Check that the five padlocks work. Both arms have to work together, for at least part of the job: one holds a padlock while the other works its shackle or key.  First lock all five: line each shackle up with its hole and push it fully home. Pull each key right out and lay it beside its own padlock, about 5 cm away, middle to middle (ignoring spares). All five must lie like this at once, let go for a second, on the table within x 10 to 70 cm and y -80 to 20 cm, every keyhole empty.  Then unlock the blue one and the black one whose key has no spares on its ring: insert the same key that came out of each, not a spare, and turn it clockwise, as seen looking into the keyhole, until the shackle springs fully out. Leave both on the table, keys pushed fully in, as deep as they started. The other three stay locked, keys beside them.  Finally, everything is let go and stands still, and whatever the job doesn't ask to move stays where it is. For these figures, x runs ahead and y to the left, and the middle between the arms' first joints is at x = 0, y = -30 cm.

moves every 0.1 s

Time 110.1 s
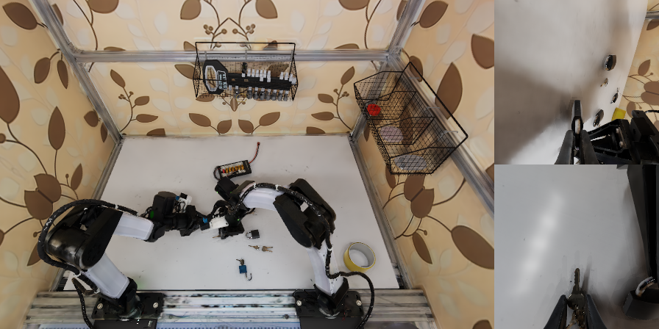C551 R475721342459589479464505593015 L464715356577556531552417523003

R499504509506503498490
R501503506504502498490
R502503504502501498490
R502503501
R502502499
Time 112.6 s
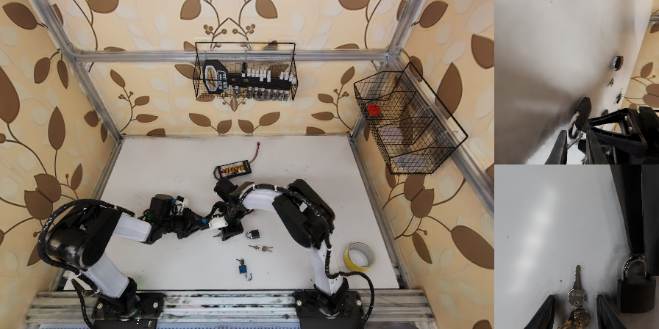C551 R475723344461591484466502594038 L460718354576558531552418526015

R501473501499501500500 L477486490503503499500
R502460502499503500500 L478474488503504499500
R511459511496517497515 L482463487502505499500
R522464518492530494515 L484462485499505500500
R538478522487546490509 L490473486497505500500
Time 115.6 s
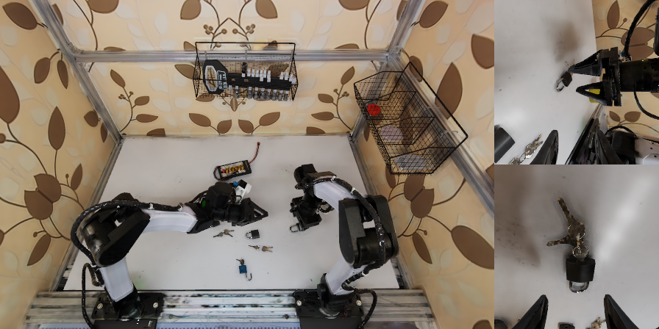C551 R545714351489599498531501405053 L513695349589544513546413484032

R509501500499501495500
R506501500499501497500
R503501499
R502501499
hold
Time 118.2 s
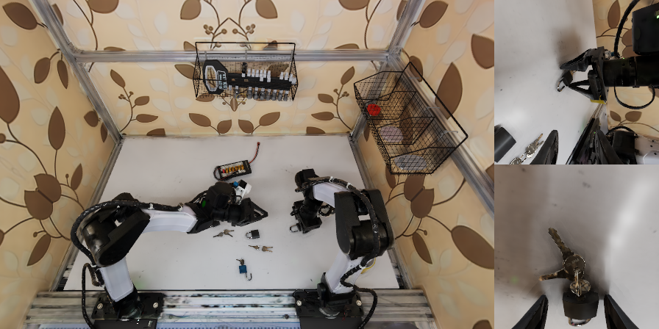C551 R548722352493600497528500404053 L513696349588545513546413483032

R500504496
R499502498500499500460
R499502498500499500460
R499502497499499500465
R500502497499500500471
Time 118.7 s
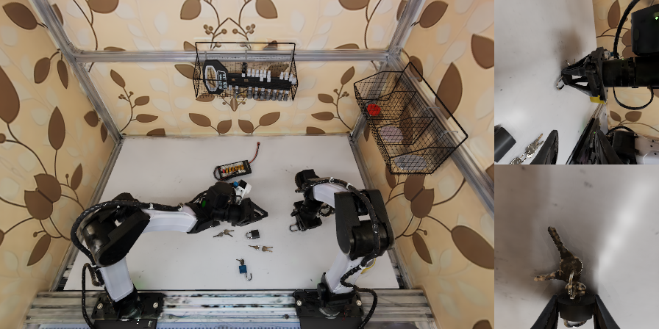C551 R548723352493600498529500404030 L513696349588545513546413483032

R500502497499500500471
R500502497499500500471
R500498497 L503499500
R500495497 L505497501
R500483497 L509495502
R500471497 L513494504
R494459498499502505490 L518500504
R487448505501504510490 L521508503
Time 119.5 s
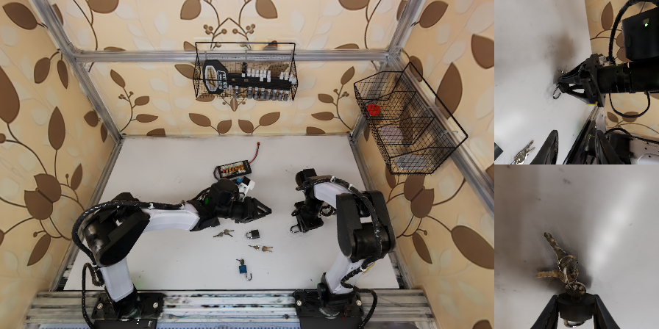C551 R548718350492600494529497404030 L517692350589543513545413481032

R472446508499509524490 L518515502498498501500
R459449505495514535490 L515515503497498501500
R460460501493514534490 L510508504
R464467500494512529490 L509501505
R475474502497508520490 L506498504
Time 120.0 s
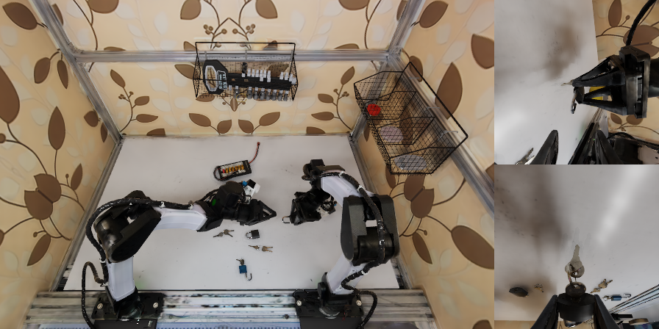C551 R539707351462592491518498402030 L520697350588546512547413483032

R484479504499506513490 L505499504
R490482506500504508490 L505500503
R492483506501503505490 L505500503
R493484507501503504490 L504500502
R494485507502503504490 L503500502
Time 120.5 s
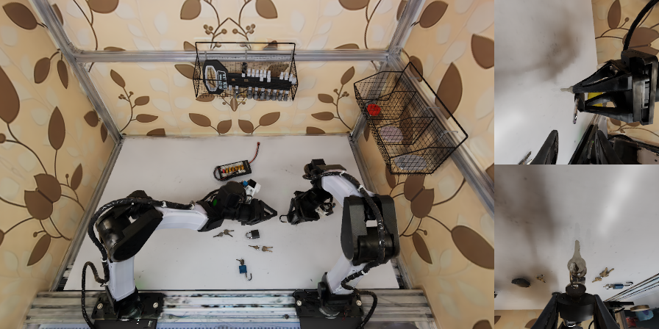C551 R537705351456589491515498401030 L521697351588545512546413484032

R495487506502502504490 L502499501
R497491503
R498494501
R500496501
R500497501
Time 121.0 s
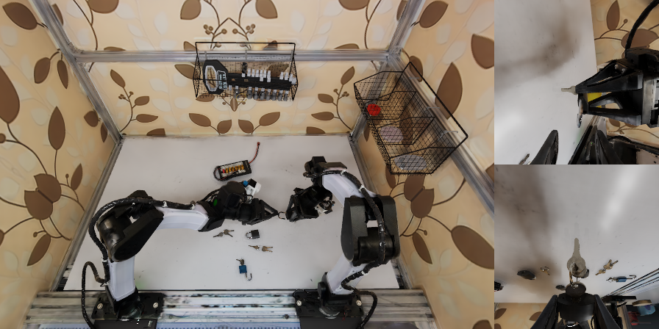C551 R535703352453588492514499401030 L522696351589544513546413484032

hold
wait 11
L502501500498499500500
L504501501495498499500
L509502501489495497500
L513503502484493496500
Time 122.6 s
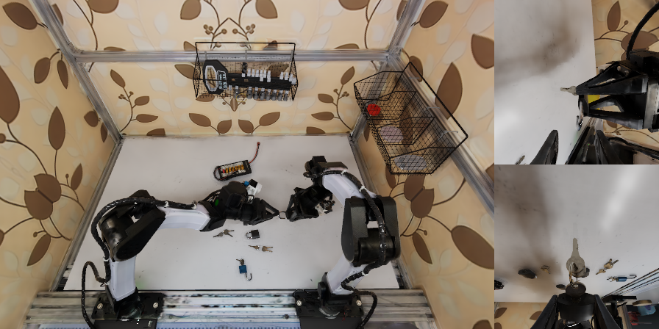C551 R535702352453588493514499401031 L523697351589544513545412487032

L515503502481491495500
L515500503481491494500
L510498503485493495500
L506497504490495496500
L503497503494496497500
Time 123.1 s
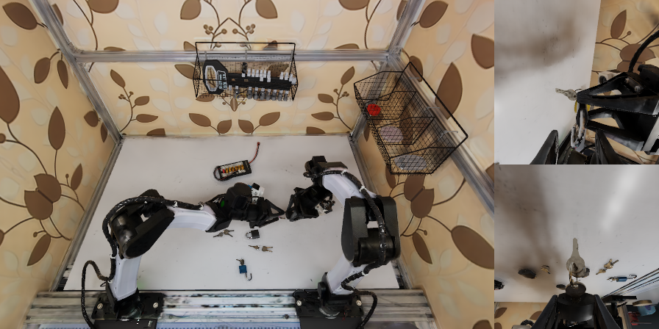C551 R535702352453588493514499401031 L528698351590542512541409509032

L502497502497497498500
L501498502
L501499502
hold
hold
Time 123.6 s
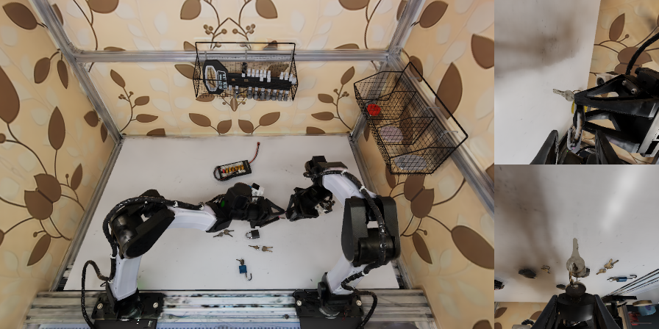C551 R535702352453588493514499401031 L528698352590541513540409511032

L500500501500500500468
L500499501500500500468
L500499500500500500487
R500501498 L498502500
R500501498 L498502500
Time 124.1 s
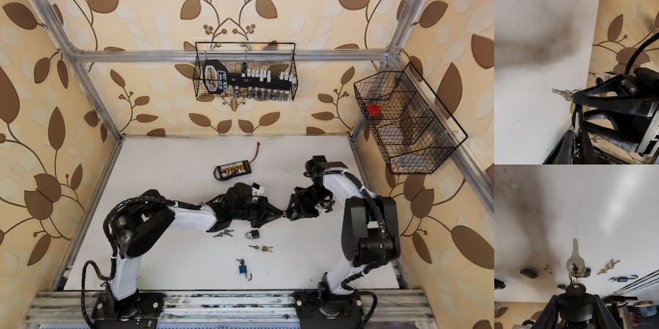C551 R536702352453588494514500401031 L529697352590541513539409511004

R500501498 L499502500
R500501498 L499501500
R500501498 L499502499
R500501498 L499501499
R500501498
R500501498 L499502500
R500501498
R500501498
R500501498
R500501498
R500501498
R500501498
R500501498
R500501498
R500501498 L503503500
R500501498 L508505500499500500498
R500501498 L513507502
R500501498 L518509502498499499498
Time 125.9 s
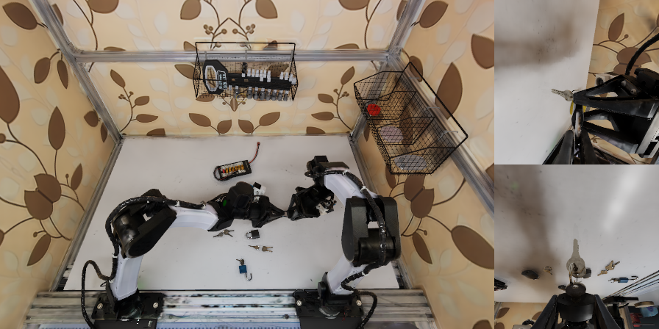C551 R537702353454588494513500401031 L530698352590541512540409512004

R497501498 L519510502
R495500498 L519509502
R492498498 L515508501501499500498
R489496497499498504490 L513506500503500500498
R486495495498498506490 L510506499504500500498
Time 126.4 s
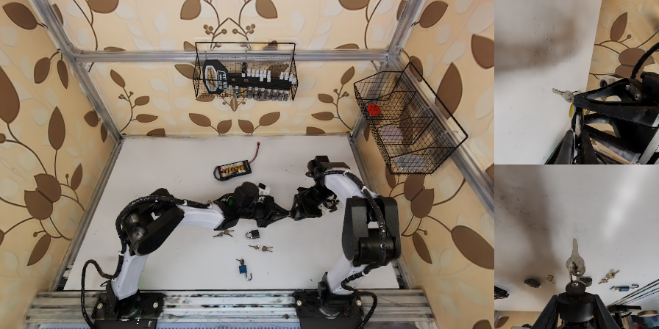C551 R540704353459591496512500401030 L534700353590541511540409513004

R485495495498498507490 L509505499505501500498
R484494495498498507490 L509505499506501500498
R484494495498498508490 L509505499506501500498
R484494495498498508490 L509505499506501500498
R483494495498498508490 L509505499506501500498
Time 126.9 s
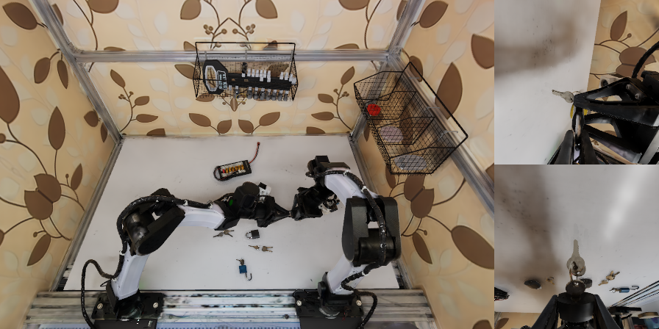C551 R540704354460592496512501401030 L534700353590541511540409511004

R483494495498498508490 L509505499507501500498
R483494494498498508490 L509505499507501500498
R483493495498498508490 L509505499506501500498
R483493495498498508490 L509505499506501500498
R482493495498498509490 L509505499506501500498
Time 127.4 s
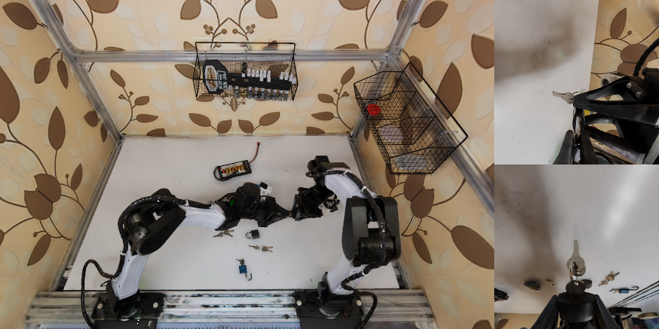C551 R540704353460592496512500401030 L535700353590542511541409506004

R482493495498498509490 L509505499506501500498
R483493495498498509490 L507504499505501500498
R484493496498499508490 L506503500504501499498
R484493496498499508490 L506503500503500499498
R484493496498499509490 L507503500501500499498
R483493495498499509490 L507503500500499499498
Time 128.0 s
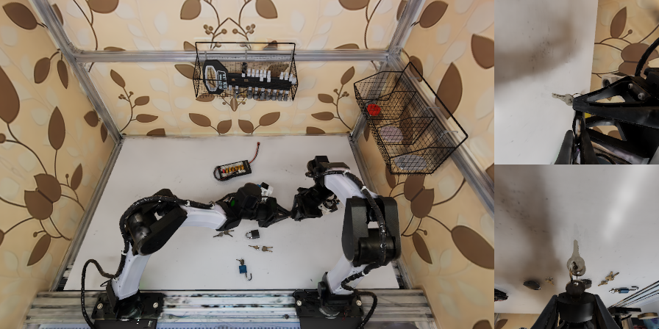C551 R540704353461592495512500401030 L535701353590542512542409504004

R483493495498499509490 L507503499498498499498
R483493495498499509490 L501500499498498499498
R483493495498499509490 L496498498497498499498
R483493495498499509490 L489496497498498499498
R483493495498499509490 L481493496498498499498
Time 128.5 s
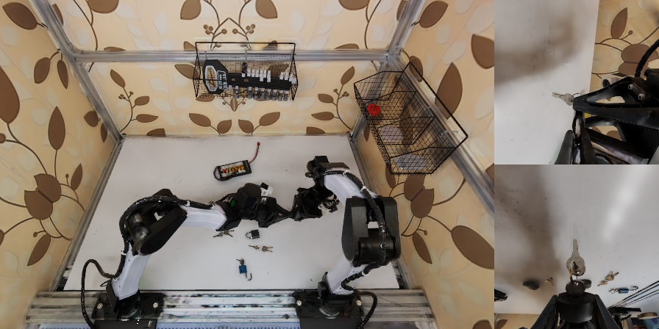C551 R539704353460592495513500401030 L535701353590542512542409506004

R484493496498499509490 L477491496498498499498
R489493499499500508490 L477489497498498498498
R494494502500501505490 L484491499
R499496504501501503490 L489494501
R503498505 L492496502
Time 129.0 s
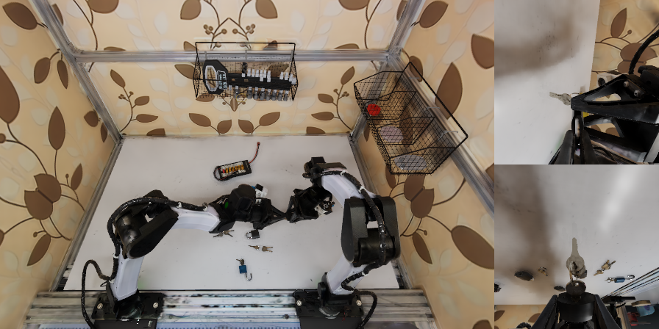C551 R535703351454588491514498401031 L531699351590542512542409507004

R503498505 L492496502
R502499505 L492496502
R502499505 L492496502
R503499505 L493497502
R505501505502500497490 L496498502
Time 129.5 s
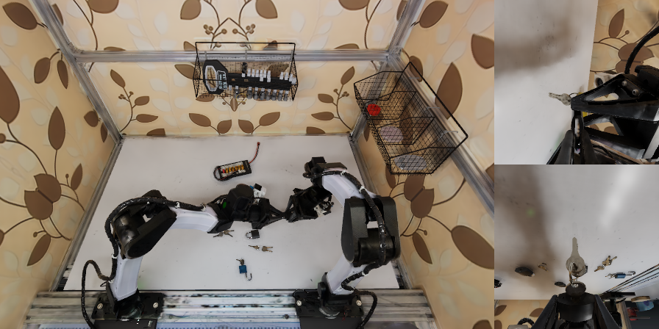C551 R534702351451587491514498401030 L529698351590541512540409508004

R506502505502500496490 L497499501
R507502504502500496490 L498500501
R507503503501500496490
R507503503501500495490
R507503503501500496490
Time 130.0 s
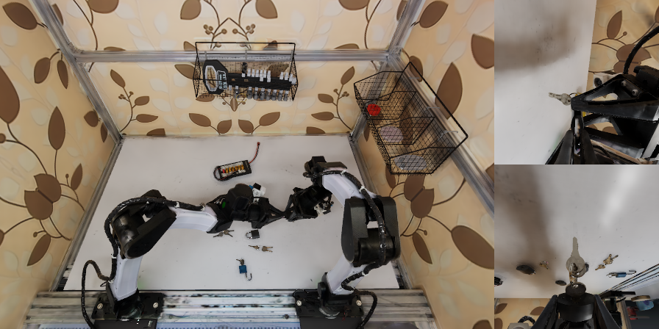C551 R534701351450586492514499401030 L529697351591540513539408508004

R507504502501500496490 L498501500
R506504502501500496490 L499502499
R506504502501500496490 L499502499
R506504502501500496490 L499502499
R506504502501500496490 L499502500
R505504502501500496490 L499502500
R505504502501500496490 L499502499
R505504502501500497490 L499502499
R505504502501500497490 L499502499
R505504501501500496490 L499502500
R505504501500500496490 L499502500
R505504501500500496490 L499502499
R505504501500500497490 L499502499
R505504501501500497490 L501502500
R505504501501500496490 L502503500
R505504501500500496514 L505504500
R505504501500500497514 L507505501
R505504501500500497513 L507505501
R496501497 L510499501
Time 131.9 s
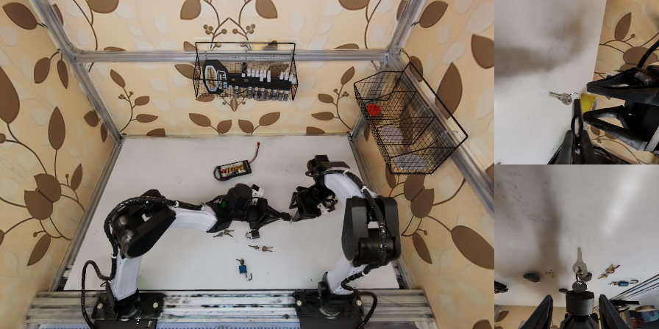C551 R538702353456590495513501401043 L528700351589544512543411512004

R494500496498499503500 L513494500503501497498
R496501496498499503500 L513492501504501496498
R503504498498499501500 L513491501504501495498
R510507500497499500500 L511488503504501495498
R512507500 L510486502504501495498
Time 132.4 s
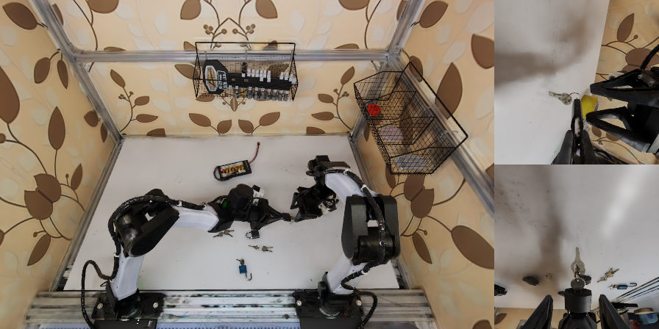C551 R539703354457590494514501401043 L528702352589545512543411512004

R512506500498500500500 L508488500504501496498
R505502498 L505492499502501498498
R500500496 L501498499
R497500496498499502500
R496500496498500502500
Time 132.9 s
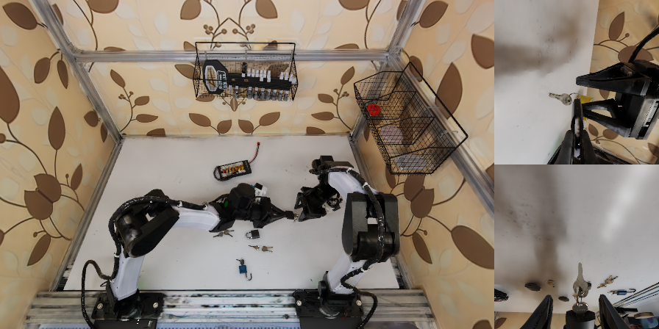C551 R543705355459591495514501401043 L531699352590541513540409509004

R496500496497500502500
R496500496497500503500
R496499496497500503500
R496499497498500503500
R496498498
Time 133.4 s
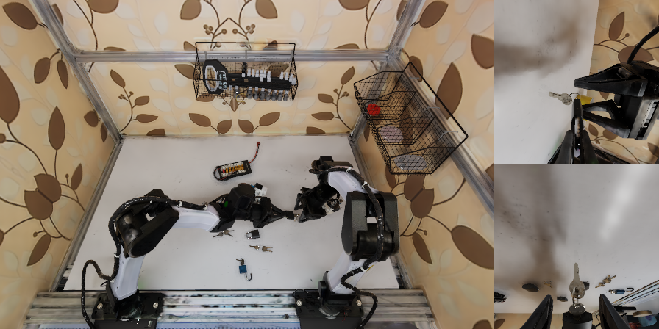C551 R543705354459591493515499401043 L531699352590541513540409509004

R496498499
R497499500
hold
hold
hold
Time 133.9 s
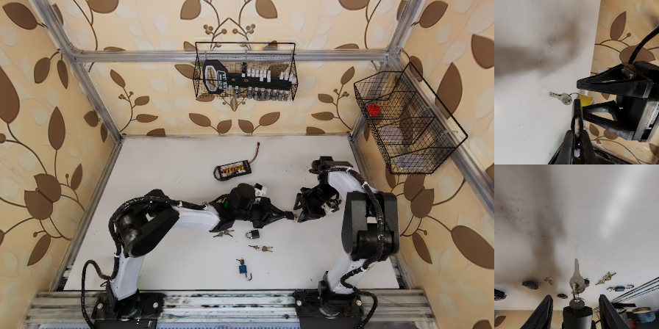C551 R542705354457590492515499401043 L530699352590542513541409509004

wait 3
R500502499501500501500
R500504499502501503500
R499504499502501503500
R500505497
R499504496500500501478
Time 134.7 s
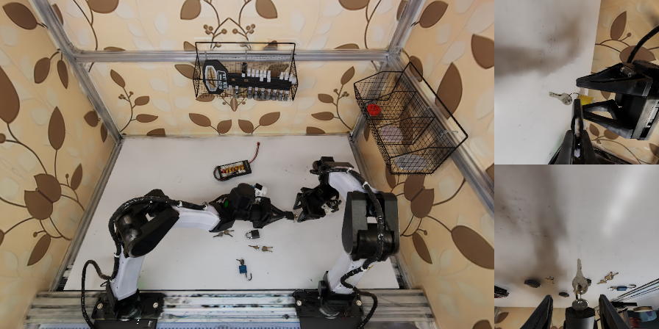C551 R542705354455589494514500401038 L530699352590542512541409509004

R500503496500500501478
R500503496500500501487
R500503496
R500503497
hold
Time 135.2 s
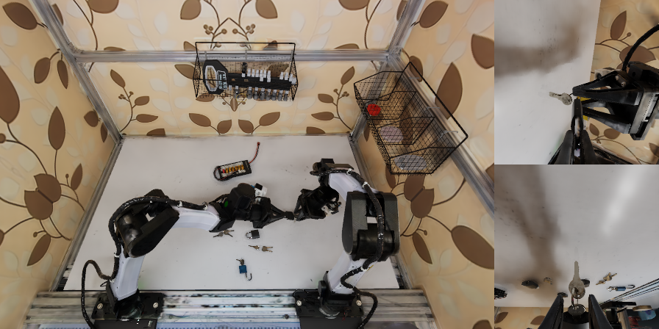C551 R542706353454589493514499401022 L530699352590542512541409509004

hold
hold
R498497500
R495496499
R494496499
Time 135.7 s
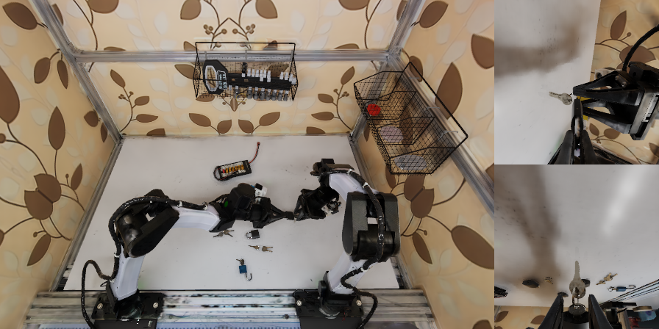C551 R542706353454589494514501401022 L530699352590542512541409509004

R495497499
R495498499
R496499499
R497499499499501500479
R497499499499501500479
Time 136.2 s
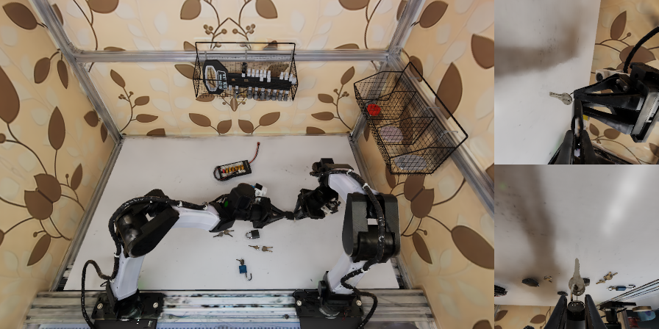C551 R541706353454589494514501401015 L530699352590542512541409509004

R497499499499501499486
R497499499500501500486
R497499499500500500486
R497499499
R498499499
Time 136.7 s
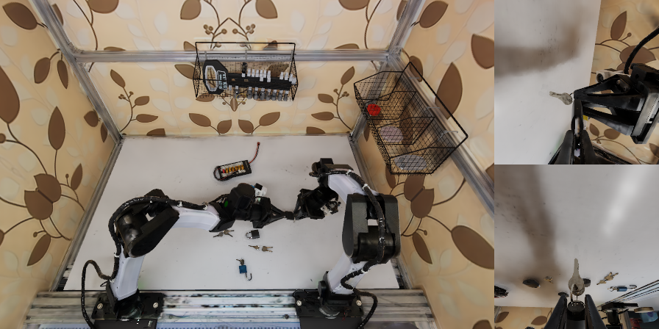C551 R541706353455589495513501401015 L530699352590542512541409509004

R498499499
R498499499
R498499499
R498499499
R498499499
R498499499
R498499499
R498499499
R498499500
R498499499
hold
R501500500
R504501500
R509503501 L499498500
R514506502 L497498500
R519508502 L494497500
R523511502 L492497499
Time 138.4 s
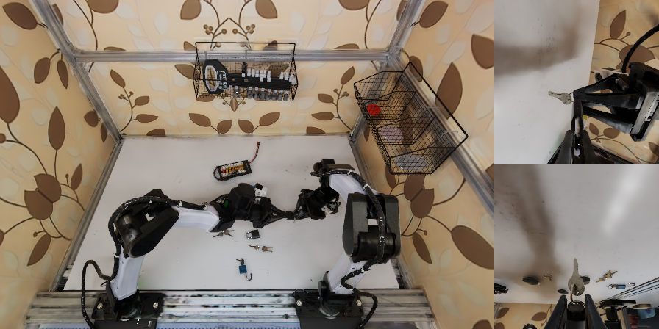C551 R542705353453588494514501401015 L531699352590542512541409509004

R527514504 L490497498
R532516506500500495490 L488496498
R536518504501500489490 L488497499
R541520502502500484490 L488497500
R544521494504501473490 L489499501
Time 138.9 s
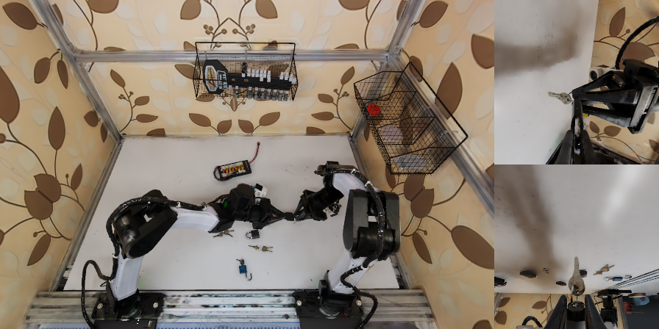C551 R541705352445583492515500401015 L530698350590541511541409508004

R546522485504501464490 L490500501
R548523477505501456490 L493509503499498503498
R550523474504501451490 L495516508499496505498
R542527476501502455490 L497525513499494508498
R534529478497504461490 L499533517500493510498
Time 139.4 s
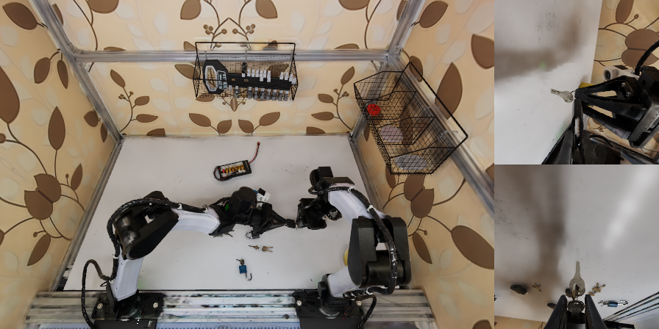C551 R543707346469595502517508402015 L531701345590544504543410508004

R526532482495505469490 L501540522500491512498
R516532483494506477490 L502543525500490513498
R509531484493506484490 L500541525501489512498
R502531483493505489490 L498540525501489511498
R496529482492504494490 L496536524502488509498
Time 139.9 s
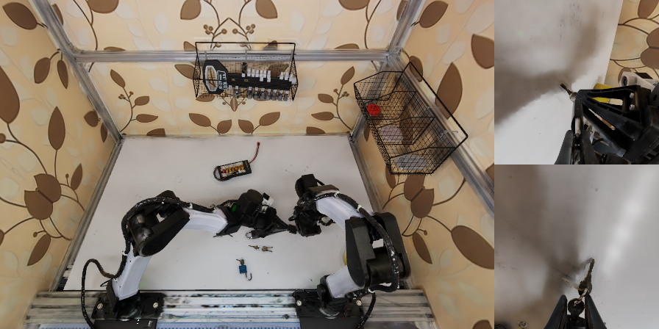C551 R545717344492600505516506401015 L533710344586551500550414509004

R492523484493503497490 L496529526503488507498
R488517485493503499490 L496522527504488506498
R485514485493502500490 L497518527505488505498
R485511486494501501490 L497515528505488504498
R485509486494501503490 L498513528506488504498
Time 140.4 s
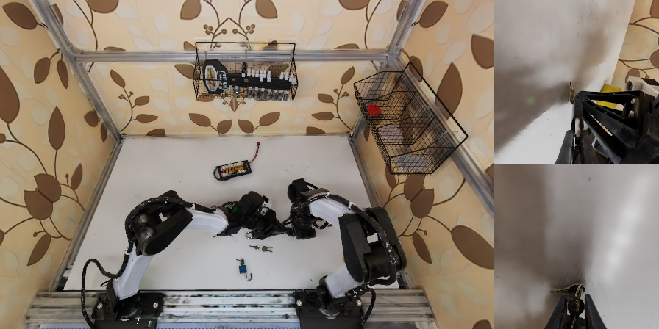C551 R544720344498600505514505401015 L533713344585553499553416511004

R485508486493500505490 L499513528506488503498
R485508486493500506490 L499513528506488503498
R485508486493500507490 L499513528506488503498
R486508486493499507490 L499512528506488503498
R486508486493499507490 L499512528506488503498
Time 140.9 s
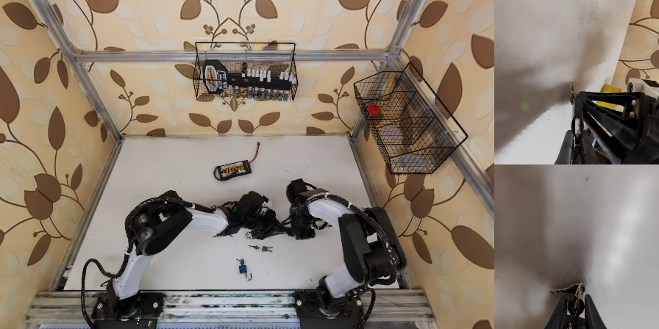C551 R544720344500600505513505401015 L533713344585553499553416511004

R486508486493499507490 L499512528506488503498
R486508486493499507490 L499512528506488503498
R485508486493499507490 L499512528506488503498
R486508486493499507490 L499512528506488503498
R486508486493499507490 L499512528506488503498
R486508486493499507490 L499512528506488503498
R486508486493499507490 L499512528506488503498
R486508486493499507490 L499512528506488503498
R500500500500500500490 L500500500500500500498
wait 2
L500501503
L499502503
L499501503
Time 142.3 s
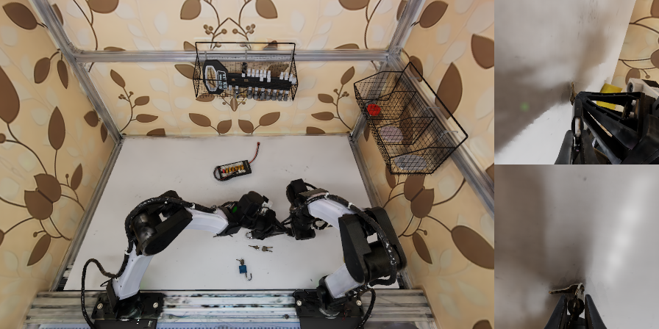C551 R544720343500600505512505401015 L533713344585553498553416511004

L500501503
L500501503
L500501503
L500501502
R499498502500500503490 L499498503501498499498
R499495504499500506490 L499495505
R498489508498499511490 L498488508502497497498
R497484512497499515490 L497482510503496495498
R496479515497498518490 L497478513504495494498
R494479515496498519490 L495478513504494493498
